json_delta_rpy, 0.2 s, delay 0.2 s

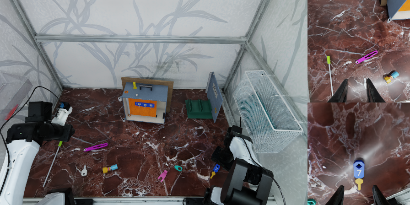R 176 -384 57, 1 -1 -100, -65 -76 0, 41. L 254 305 238, 53 -9 -84, -19 -98 -1, 29. Camera -151 -43 902, 65 -2 -76, -1 -100 2

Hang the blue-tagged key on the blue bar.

{"right": {"position": {"x": -0.1, "y": -0.4, "z": -6.2}}}
